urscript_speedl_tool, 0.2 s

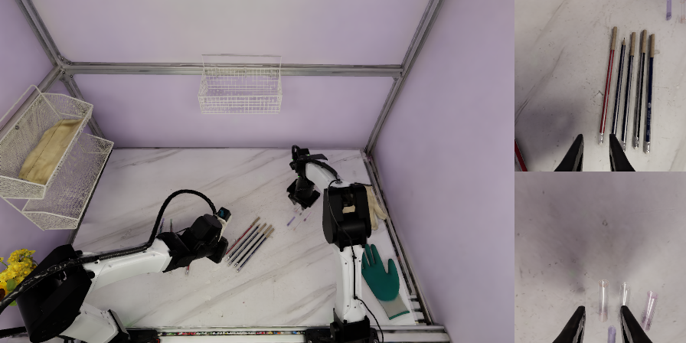R 170 878 558, -1 100 4, 76 3 -64, 32. L -100 830 384, 35 81 48, 85 -5 -53, 20. Camera 906, 1 78 63, 100 -1 0

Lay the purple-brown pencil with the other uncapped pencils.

speedl(in_tool([-0.153, -0.142, -0.097, 0.32, 0.02, 0.01]), a=5) # right
rq_move(146) # right
speedl(in_tool([-0.188, -0.170, -0.020, 0.57, -0.16, -0.80]), a=5) # left
rq_move(197) # left
